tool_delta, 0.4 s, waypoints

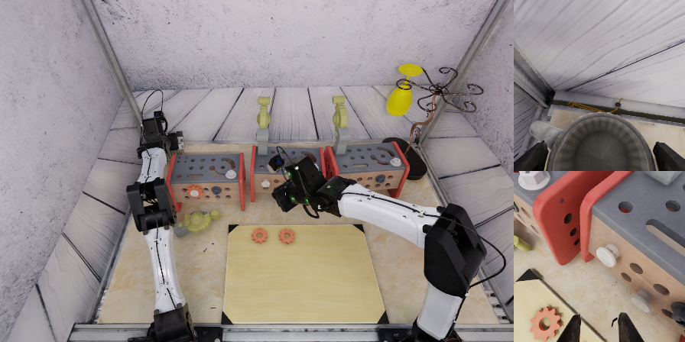R 52 692 499, -45 71 54, 79 2 62, 30. L -373 760 819, -12 56 82, 99 0 14, 86. Camera 848, -2 76 65, 100 2 0

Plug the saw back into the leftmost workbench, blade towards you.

R500500500500500500499 L513505480521499484488
